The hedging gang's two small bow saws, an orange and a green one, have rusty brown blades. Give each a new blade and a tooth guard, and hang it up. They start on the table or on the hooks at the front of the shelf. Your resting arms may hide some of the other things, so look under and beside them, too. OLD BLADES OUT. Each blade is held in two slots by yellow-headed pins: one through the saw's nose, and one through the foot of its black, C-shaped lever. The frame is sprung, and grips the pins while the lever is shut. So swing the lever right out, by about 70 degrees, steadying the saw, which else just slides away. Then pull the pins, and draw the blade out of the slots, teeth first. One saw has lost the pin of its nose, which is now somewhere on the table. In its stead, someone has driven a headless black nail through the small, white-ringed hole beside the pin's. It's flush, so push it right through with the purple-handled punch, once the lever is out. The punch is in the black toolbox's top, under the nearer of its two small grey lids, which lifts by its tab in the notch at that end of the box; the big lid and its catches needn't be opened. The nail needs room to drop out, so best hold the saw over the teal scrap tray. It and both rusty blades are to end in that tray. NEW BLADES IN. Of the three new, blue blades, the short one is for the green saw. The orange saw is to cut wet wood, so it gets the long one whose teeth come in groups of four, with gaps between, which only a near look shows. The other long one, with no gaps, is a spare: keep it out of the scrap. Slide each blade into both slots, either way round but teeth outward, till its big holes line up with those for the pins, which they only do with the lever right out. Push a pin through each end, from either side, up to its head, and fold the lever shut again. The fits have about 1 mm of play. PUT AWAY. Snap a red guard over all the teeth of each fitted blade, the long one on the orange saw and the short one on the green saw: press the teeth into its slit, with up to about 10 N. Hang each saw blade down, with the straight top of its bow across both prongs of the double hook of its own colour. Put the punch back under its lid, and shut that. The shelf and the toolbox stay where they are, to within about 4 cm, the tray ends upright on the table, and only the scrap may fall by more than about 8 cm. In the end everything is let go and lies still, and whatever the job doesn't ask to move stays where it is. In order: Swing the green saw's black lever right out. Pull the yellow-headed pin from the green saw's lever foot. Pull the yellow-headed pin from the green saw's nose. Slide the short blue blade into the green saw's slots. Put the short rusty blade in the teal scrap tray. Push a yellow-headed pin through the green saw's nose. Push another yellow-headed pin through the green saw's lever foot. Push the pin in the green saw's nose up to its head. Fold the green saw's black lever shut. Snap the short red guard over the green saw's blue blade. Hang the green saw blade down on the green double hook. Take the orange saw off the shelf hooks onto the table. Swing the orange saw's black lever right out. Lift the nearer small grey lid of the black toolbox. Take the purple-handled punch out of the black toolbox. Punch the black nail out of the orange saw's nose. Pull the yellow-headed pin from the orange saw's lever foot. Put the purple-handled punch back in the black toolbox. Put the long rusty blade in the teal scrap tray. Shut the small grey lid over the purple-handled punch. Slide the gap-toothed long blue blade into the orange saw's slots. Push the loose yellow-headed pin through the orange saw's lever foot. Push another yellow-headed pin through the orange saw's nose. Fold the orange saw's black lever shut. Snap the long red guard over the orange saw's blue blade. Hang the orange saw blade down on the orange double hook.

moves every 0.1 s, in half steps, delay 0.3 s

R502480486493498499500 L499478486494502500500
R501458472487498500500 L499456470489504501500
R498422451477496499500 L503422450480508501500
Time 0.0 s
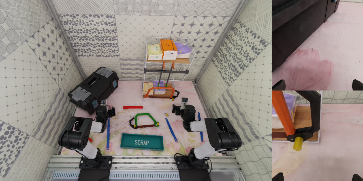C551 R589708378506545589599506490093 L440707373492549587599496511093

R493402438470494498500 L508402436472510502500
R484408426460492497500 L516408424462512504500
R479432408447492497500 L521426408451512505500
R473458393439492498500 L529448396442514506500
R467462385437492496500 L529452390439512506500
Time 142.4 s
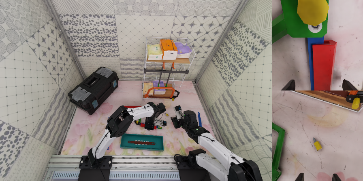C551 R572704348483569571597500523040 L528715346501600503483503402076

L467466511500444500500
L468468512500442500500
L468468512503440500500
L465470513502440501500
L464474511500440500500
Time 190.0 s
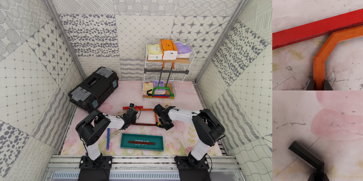C551 R556723340523597506534498406013 L488718362511576564598502481015

R495502493499512502490
R494502495499512502490
R494502495499512502490
R494502495499512502490
R494502495499512502490
R495502496499512502490
R498500499500506500520
R502500501501500498520
R502500501501498498516
R504496501
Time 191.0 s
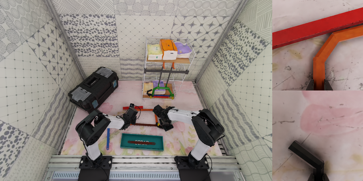C551 R556723339523597504527497404013 L489718362511576564598502480015

R507472498 L499498502500498500526
R508446497498496496500 L499500502500498500526
R508422497498496496500 L500498503501498498521
R506402500 L508494507
R507420495 L510478501
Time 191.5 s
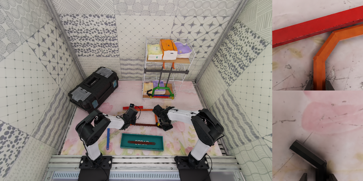C551 R555724340522597504525499403031 L488718362511577563598502481019

R512450489497496495500 L511460494502500494500
R516474485495496493500 L503432487502500494500
R512480489495496493500 L499410486504500493500
R508480494498496496500 L472416489511498494500
R507480495 L448434493515496495500
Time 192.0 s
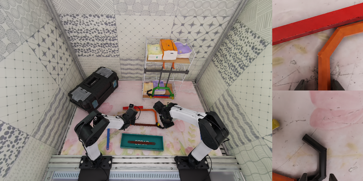C551 R555713340522598505525499403031 L486717360508578562598505482040

R504482498 L428452491517496496500
R502484501 L442472497513496500500
R500490503 L445468503515498497500
R502494504 L445464506520500496500
R502498501 L426458503522498495500
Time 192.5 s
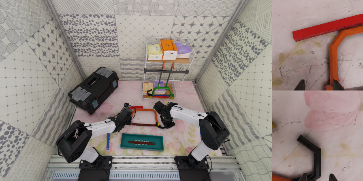C551 R556712339523597503525497403031 L478705355509574566599503484040

R500500503 L457458510522500493500
L463454513524502494461
L454458511524504494461
L432454505525502495483
L457454510524504494500
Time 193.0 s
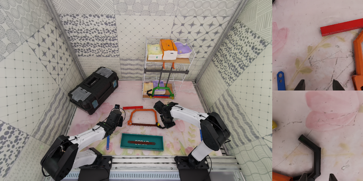C551 R556711339523597503527497404031 L464702352506570571599504488029

L461454509522506495500
L455462503520508499500
L433460498523504498500
L457464500520506499500
L462466499518510500500
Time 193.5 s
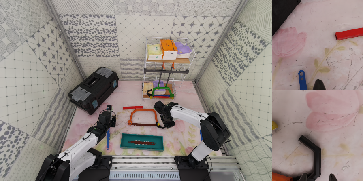C551 R556711339524597504527497404031 L453698351505563577600502491000

L456466499518512500500
L433464495518508500500
L460464497518512500500
L469462500520516501500
L466462497521518503500
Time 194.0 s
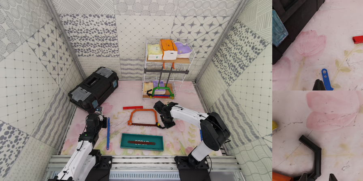C551 R556711339524597504527497404031 L436694348500556583600502498000

L440460493523512501500
L464460498521514503500
L472456502523520504500
L465452504525520505500
L435446499527514505500
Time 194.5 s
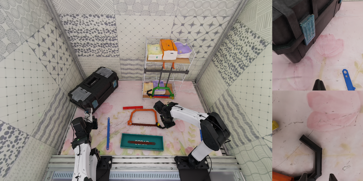C551 R556711339524597504527498404031 L421691345496549587600501504000

L457440508528514508500
L456426515534518513500
L447422515535518517500
L420418510537510516500
L441428513531512516500
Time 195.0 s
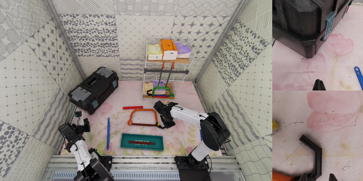C551 R556711339524597504527498404031 L411692341499547588600494504000

L447430531534514519500
L443432548536512520500
L423434555537506518500
L422436570535502517500
L432432573536500520500
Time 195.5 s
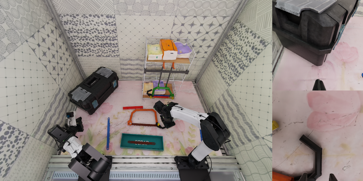C551 R556711339524597504527498404031 L401688342501537593600492503000

L443428575536502523500
L453434567533500520500
L458438551527498521500
L467444545523498520500
L472448542518500518500
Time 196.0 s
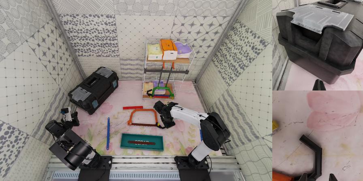C551 R556711339524597504527498404031 L391688352501527596600490502000

L476456540515500516500
L480462536512500513500
L483464533512498513500
L483466533512500513500
L481468531512500513500
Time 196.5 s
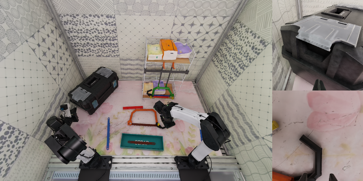C551 R556711339524597504527498404031 L388686359500522598600493502000

L481466528512500513500
L483464523512500513500
L484464518512500513500
L486466517512500510500
L486466517512500510500
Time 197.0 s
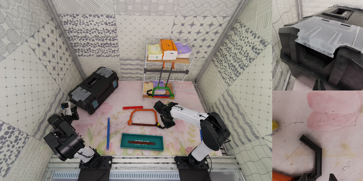C551 R556711339524597504527498404031 L387686362499522598600493502000

L487466515511500512500
L487466515511500512500
L488470511509500511500
L493480508508502507500
L497492503
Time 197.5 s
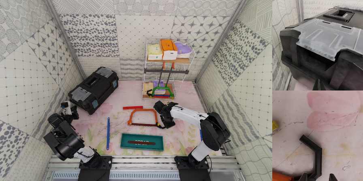C551 R556711339524597504527498404031 L387685363499520598600495502000

hold
hold
hold
hold
hold
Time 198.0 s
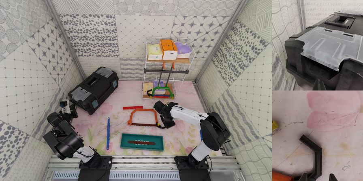C551 R556711339524597504527498404031 L385682364498517599600498503000

hold
hold
hold
hold
L500502506
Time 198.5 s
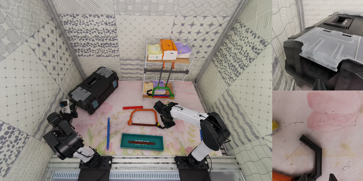C551 R556711339524597504527498404031 L386682365499516599600498501000

L499502510
L497504519
L496504526
L495504527
L492502525500494503500
L489500519500492503500
L487500518500492503500
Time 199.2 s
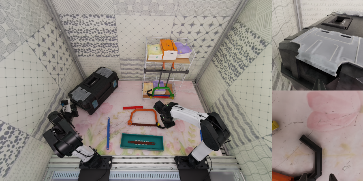C551 R556711339524597504527498404031 L386682367501517599600497499000

L487502518500494503500
L489502519500494503500
L490502515500494503500
L492500509502494501500
L490498505502494501500
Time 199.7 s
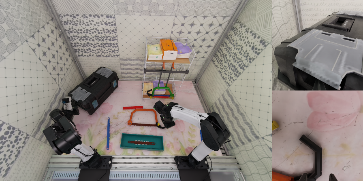C551 R556711339524597504527498404031 L386683371501517599600498499000

L490500502
L490500502
L492500501
L493500502
L496500502
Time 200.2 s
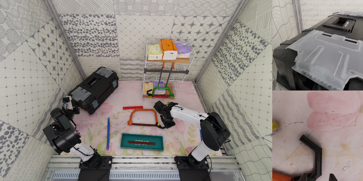C551 R556711339524597504527498404031 L386683373500516599600498500000

hold
hold
hold
hold
L500492500
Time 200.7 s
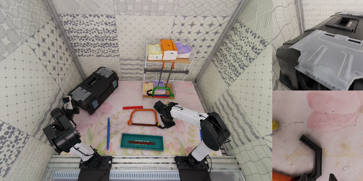C551 R556711339524597504527498404031 L385683373498516599600498502000

L498484499
L498470499
L501460496
L504440498
L509422502
L515410510
L521408518
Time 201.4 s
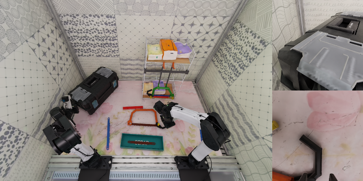C551 R556711339524597504527498404031 L385681373498518598600497503000

L529416528
L531426532
L536440538
L539448544
L537458545
